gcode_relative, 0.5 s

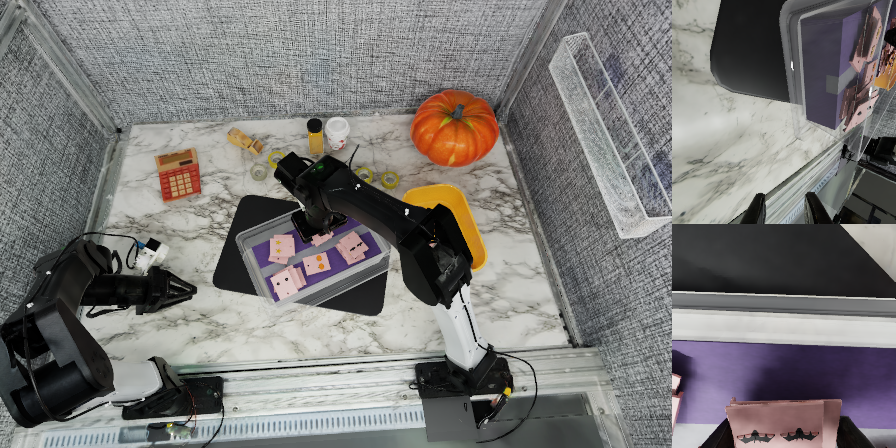R 330 -15 87, 11 4 -99, 42 -91 1, 55. L 194 266 101, 12 -76 -64, 12 -63 77, 24. Camera -87 -25 889, 47 -3 -88, -6 -100 0

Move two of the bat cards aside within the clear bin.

T1 G91 G1 X0.0 Y0.0 Z-9.6 A0.0 B0.0 C0.0 S50.0
T2 G91 G1 X0.0 Y0.0 Z0.0 A0.0 B0.0 C0.0 S24.8
